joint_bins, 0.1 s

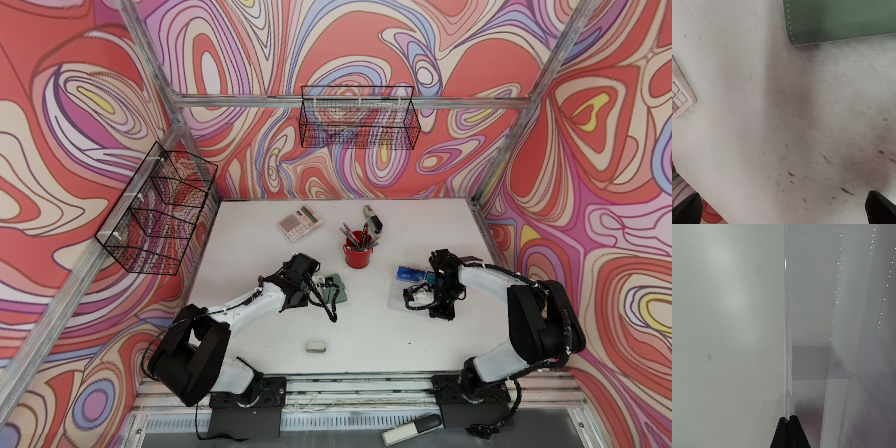R joints 10 90 46 -53 -6 -66, 205 -249 23, -13 8 -99, 96 -24 -15, 2. L joints -32 80 41 -21 -23 58, 300 192 76, 58 9 -81, -80 -9 -59, 90. Camera -124 74 888, 63 -1 -77, -2 -100 1

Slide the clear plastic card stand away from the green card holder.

129 128 128 128 125 129 0 126 130 130 126 128 131 255
